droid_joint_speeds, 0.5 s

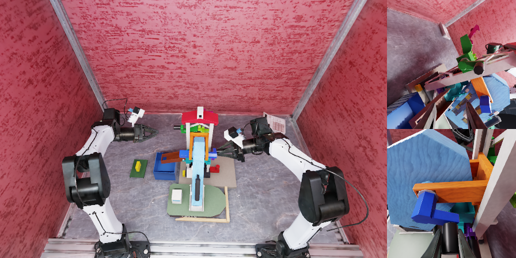R joints 13 98 73 -34 -66 -53, 335 -72 214, 0 93 -37, 100 -2 -6, 19. L joints 10 107 85 -47 74 8, 411 212 233, 26 -93 -26, -42 -36 84, 38. Camera -122 37 898, 65 1 -76, 2 -100 1

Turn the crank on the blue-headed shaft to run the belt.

[0.05, -0.24, -0.43, 0.31, 0.00, 0.12, 0.83, 0.09, 0.15, 0.29, -0.69, -0.39, 1.25, 0.61]
